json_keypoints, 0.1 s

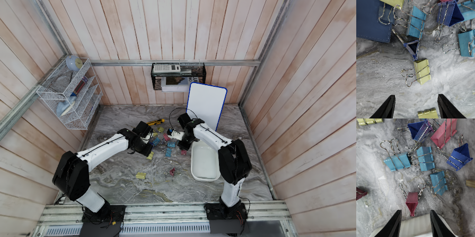R 330 -94 94, 11 24 -96, 92 -39 1, 45. L 303 125 93, 25 -9 -96, -43 -90 -3, 57. Camera -115 -60 895, 63 -1 -78, -2 -100 0
{"right": {"points": [316.8, -123.7, 209.3, 300.4, -81.8, 93.5, 359.9, -107.1, 94.0]}, "left": {"points": [273.3, 135.0, 208.8, 286.4, 89.8, 91.9, 319.5, 159.3, 94.1]}}

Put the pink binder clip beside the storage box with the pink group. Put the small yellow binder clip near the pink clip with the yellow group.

{"right": {"points": [312.2, -123.5, 210.7, 291.1, -86.2, 94.1, 351.3, -109.7, 93.5]}, "left": {"points": [353.2, 125.1, 208.7, 353.1, 68.9, 96.0, 409.1, 121.3, 95.8]}}
